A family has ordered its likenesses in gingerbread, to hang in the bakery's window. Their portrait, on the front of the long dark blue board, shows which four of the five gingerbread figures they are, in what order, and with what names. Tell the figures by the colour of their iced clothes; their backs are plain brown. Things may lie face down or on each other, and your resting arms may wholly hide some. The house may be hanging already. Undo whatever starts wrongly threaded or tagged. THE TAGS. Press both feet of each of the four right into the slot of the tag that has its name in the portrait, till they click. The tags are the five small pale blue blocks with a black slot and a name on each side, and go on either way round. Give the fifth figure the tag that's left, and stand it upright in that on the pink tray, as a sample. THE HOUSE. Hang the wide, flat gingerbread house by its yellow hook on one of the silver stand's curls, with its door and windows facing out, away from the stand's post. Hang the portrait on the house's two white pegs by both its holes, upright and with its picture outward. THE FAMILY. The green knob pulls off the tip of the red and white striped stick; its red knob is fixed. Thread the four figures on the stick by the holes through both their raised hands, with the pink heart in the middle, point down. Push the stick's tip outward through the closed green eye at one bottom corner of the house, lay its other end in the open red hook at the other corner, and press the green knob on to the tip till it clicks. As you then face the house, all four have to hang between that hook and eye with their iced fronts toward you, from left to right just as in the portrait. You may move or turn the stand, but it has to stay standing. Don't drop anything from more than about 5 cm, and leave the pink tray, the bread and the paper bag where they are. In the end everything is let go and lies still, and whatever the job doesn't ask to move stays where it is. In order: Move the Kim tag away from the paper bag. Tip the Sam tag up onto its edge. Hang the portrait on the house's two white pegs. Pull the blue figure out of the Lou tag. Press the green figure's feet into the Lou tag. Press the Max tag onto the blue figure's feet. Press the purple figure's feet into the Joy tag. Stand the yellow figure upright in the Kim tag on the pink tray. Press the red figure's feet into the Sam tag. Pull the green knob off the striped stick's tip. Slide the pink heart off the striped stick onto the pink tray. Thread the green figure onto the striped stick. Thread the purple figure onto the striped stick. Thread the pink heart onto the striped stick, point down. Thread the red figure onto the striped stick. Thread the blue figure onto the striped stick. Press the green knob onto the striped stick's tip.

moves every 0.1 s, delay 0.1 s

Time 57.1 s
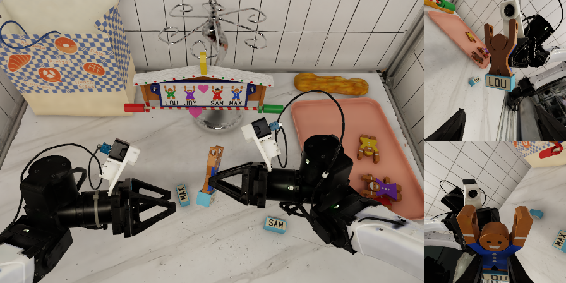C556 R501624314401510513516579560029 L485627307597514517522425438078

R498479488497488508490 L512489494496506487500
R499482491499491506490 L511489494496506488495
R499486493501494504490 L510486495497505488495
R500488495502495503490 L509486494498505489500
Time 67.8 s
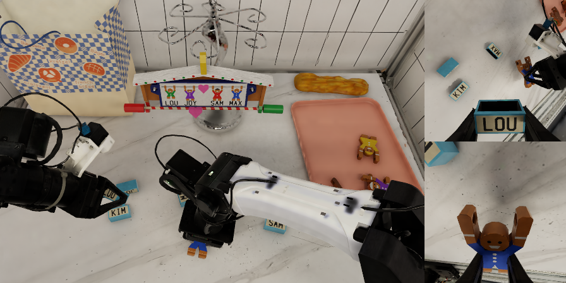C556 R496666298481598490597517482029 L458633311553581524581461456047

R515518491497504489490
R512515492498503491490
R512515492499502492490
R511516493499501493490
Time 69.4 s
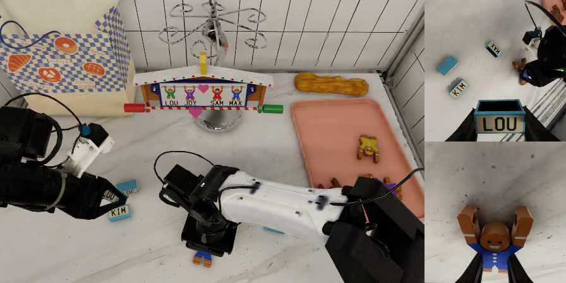C556 R498675296489599488597508479029 L458634310553582523581461456047

R506502497499500497490
R505502497
R503501497
R503501497
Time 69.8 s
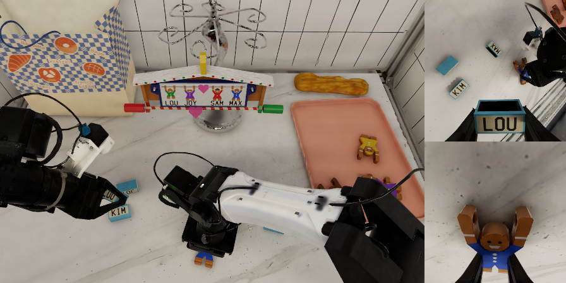C556 R499675296491599488597507479029 L458634310553582523581461456047

R503501498
R503501497
R503501498
R503501498
R503501498
R503501498
R503501498
R503501498
R502501498
R502501498498500499520
R502501498499500499520
R502501498499500499518
R493497504501500503500
R490495506503500505500
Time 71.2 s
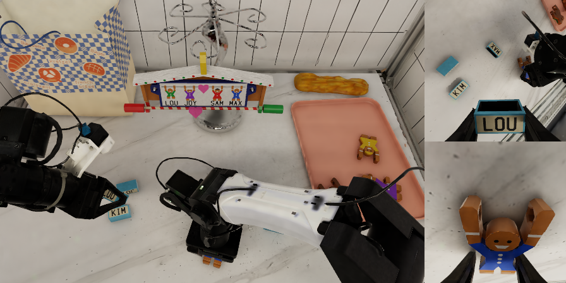C556 R502677294496599485598501478047 L458634311553582523581461456047

R490495506503500505500
R491490507502500504500
R491484507502500504500
R492472508502500504500
R494463507502500504500
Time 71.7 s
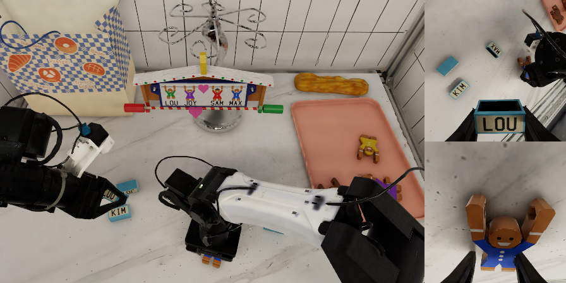C556 R501675294495599485598501478047 L458634311553582523581461456047

R508462510503497503500
R521464513503494503500
R534472517504491503500
R541482519504489502500
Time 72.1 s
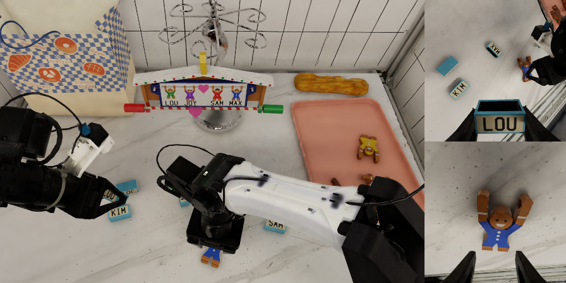C556 R505667298494599486598504480047 L458634311553582523581461456047

R545490517505486501500
R534493513505487501500
R532493515506486501500
R533492517506486502500
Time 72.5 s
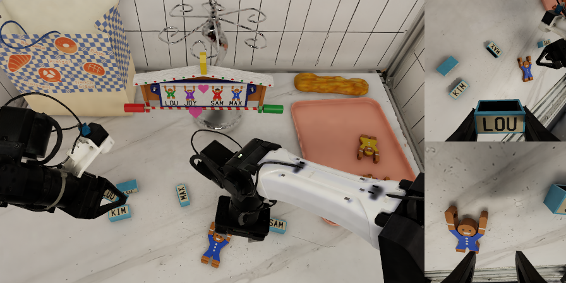C556 R517666301496599486599503489047 L458634311553582523581461456047

R540493520507485502500
R533493518507487502500
R532493518507486502506
R533493519507485502506
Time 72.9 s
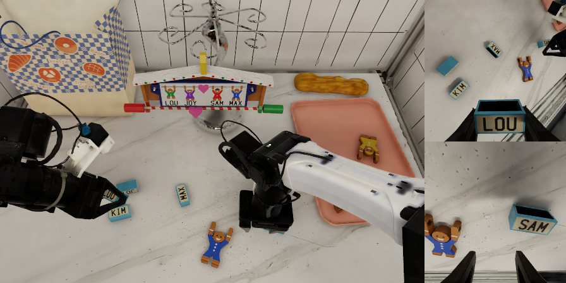C556 R528666305496599487600503497048 L458634311553582523581461456047

R538494520507484502500
R532494518507487501500
R531493518508486501500
R533494519508485501500
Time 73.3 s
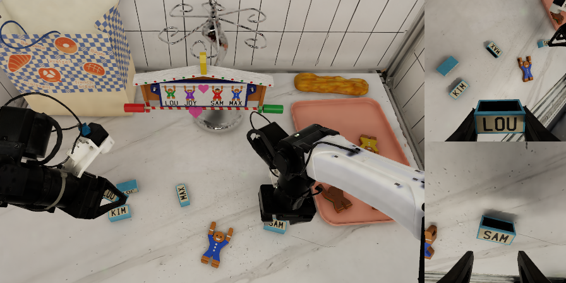C556 R540666310497599488600504507052 L458634311553582523581461456047

R539494521508484502500
R532494520508487502500
R531494520508485501500
R532495520509484501500
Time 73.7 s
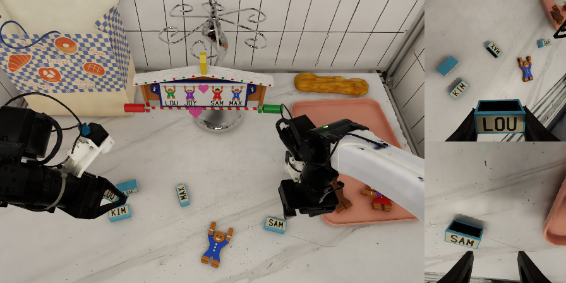C556 R550666314497599490599504515052 L458634311553582523581461456047

R538495522509483501500
R532495520508487501500
R531494521509486500500
R529494521509485500500
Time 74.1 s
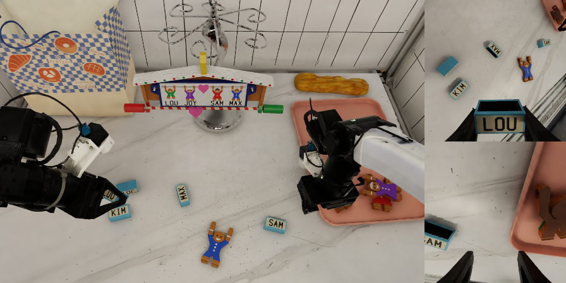C556 R561666318497600492597505525052 L458634311553582523581461456047

R530494521508486500500
R529494520508488500500
R522493519508489500500
R517493519508490500505
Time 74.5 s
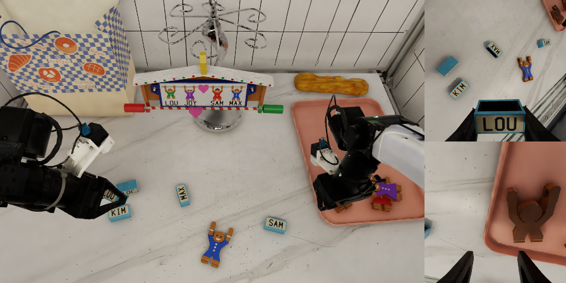C556 R571667320497600493594505535052 L458634311553582523581461456047

R514493519507491500505
R513494519507493500500
R511495517507494500500
R511497515506494500500
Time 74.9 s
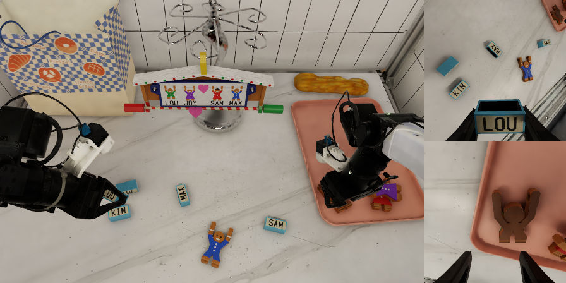C556 R575666323497600496592505540057 L458634311553582523581461456047

R510497515505495500500
R511497515505495500500
R508496515505496500500
R506496513505497499500
